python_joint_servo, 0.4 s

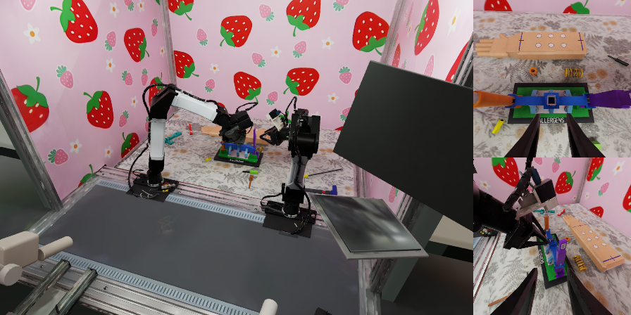R joints 7 74 41 -12 -61 -41, 275 -125 182, 24 91 -34, 97 -26 0, 45. L joints -62 100 72 -37 -39 -55, 278 6 129, 71 0 -71, 3 -100 2, 39. Camera -871 -350 872, 78 25 -58, 30 -95 0
right.servo_j([0.131, 1.293, 0.720, -0.208, -1.063, -0.716])
right.gripper.move(0.045)
left.servo_j([-1.087, 1.751, 1.254, -0.638, -0.683, -0.959])
left.gripper.move(0.039)

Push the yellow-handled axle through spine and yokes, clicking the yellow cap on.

left.servo_j([-1.136, 1.513, 1.014, -0.622, -0.639, -0.917])
left.gripper.move(0.044)
